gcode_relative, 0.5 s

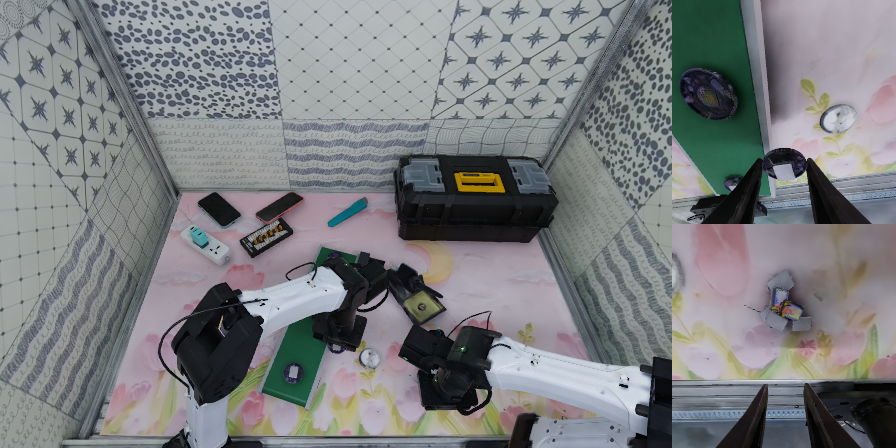R 100 -151 67, 0 -1 -100, 0 -100 1, 34. L 219 52 72, -4 5 -100, -32 -95 -3, 43. Camera -111 59 887, 64 0 -77, 0 -100 0

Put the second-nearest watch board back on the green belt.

T1 G91 G1 X0.0 Y0.0 Z0.0 A0.0 B0.0 C0.0 S34.3
T2 G91 G1 X10.5 Y50.0 Z-1.6 A-0.4 B-0.1 C0.0 S31.9
